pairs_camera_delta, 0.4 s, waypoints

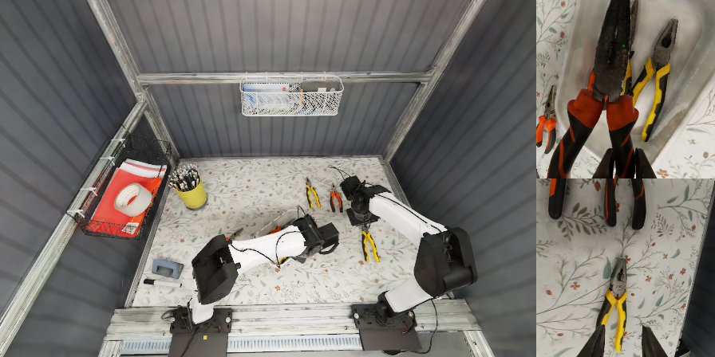R 377 160 853, 43 39 81, 89 -35 -30, 28. L 70 239 779, -19 26 95, 83 56 1, 15. Camera 884, -1 -62 -78

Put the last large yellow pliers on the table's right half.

R: rotation rx=+0.0 ry=-0.1 rz=+0.0 grip=+1 | L: position x=-1 y=-9 z=-1 rotation rx=+2.1 ry=-0.8 rz=-0.1 grip=-15
